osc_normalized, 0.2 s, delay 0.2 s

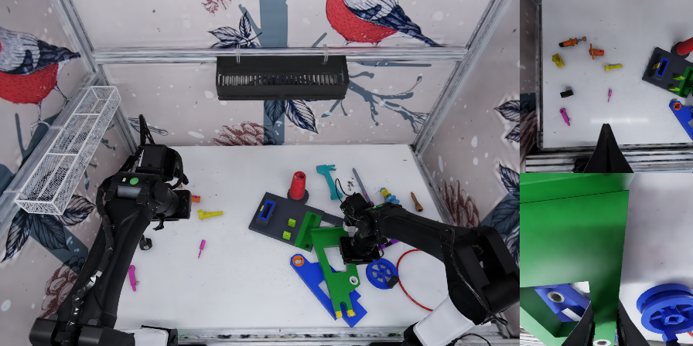R 245 -196 35, -1 8 -100, 0 -100 -8, 24. L 289 276 247, 41 0 -91, 0 -100 0, 0. Camera -126 71 876, 65 0 -76, -1 -100 0

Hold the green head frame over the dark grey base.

[0.003, 0.002, 0.008, 0.000, 0.000, 0.000, 1.00, 0.002, 0.000, 0.002, -0.001, -0.004, 0.000, 1.00]
